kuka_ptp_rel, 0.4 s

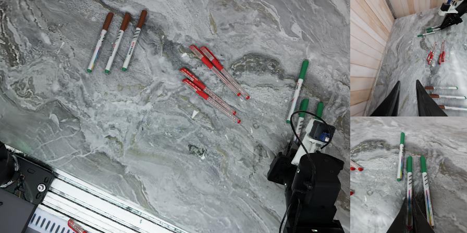R joints 23 81 16 18 10 11, 284 -218 14, 67 10 -73, 13 -99 -1, 9. L joints 0 116 106 -57 49 81, 458 173 213, 24 -75 -61, -96 -9 -26, 29. Camera 145 -10 746, 13 6 -99, 41 -91 0

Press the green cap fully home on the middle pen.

R: PTP_REL {A1 0.30, A2 -0.67, A3 0.29, A4 -1.26, A5 0.50, A6 0.24}
R: GRIP(24.5)
L: GRIP(29.5)
